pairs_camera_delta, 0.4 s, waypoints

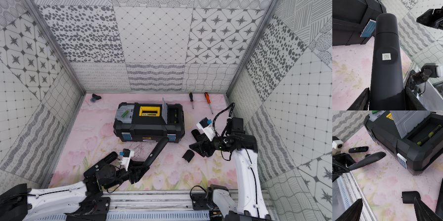R 138 146 700, -74 9 67, 59 -39 71, 73. L -105 271 739, 85 -21 48, 50 8 -86, 46. Camera 896, 2 -60 -80

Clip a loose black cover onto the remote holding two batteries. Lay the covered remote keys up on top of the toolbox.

R: position x=-53 y=-41 z=+2 rotation rx=-6.5 ry=-2.9 rz=+18.1 grip=+1 | L: position x=-2 y=-51 z=-43 rotation rx=-3.8 ry=+10.8 rz=-18.4 grip=-16
